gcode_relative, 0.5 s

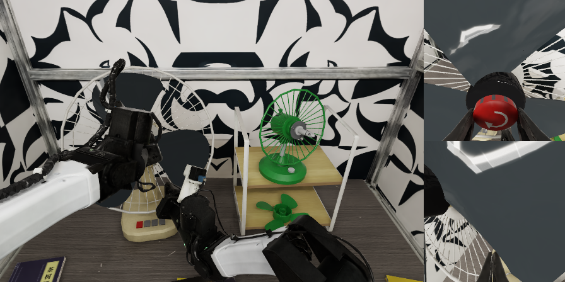R 514 118 183, 89 45 5, 40 -76 -51, 0. L 509 180 308, 91 16 -39, 27 -93 25, 49. Camera -52 6 671, 85 0 -52, 0 -100 0

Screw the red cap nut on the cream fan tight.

T1 G91 G1 X-2.6 Y-0.1 Z1.2 A0.1 B-0.1 C0.1 S0.0
T2 G91 G1 X0.0 Y0.4 Z-0.1 A-0.9 B-0.3 C0.5 S68.3
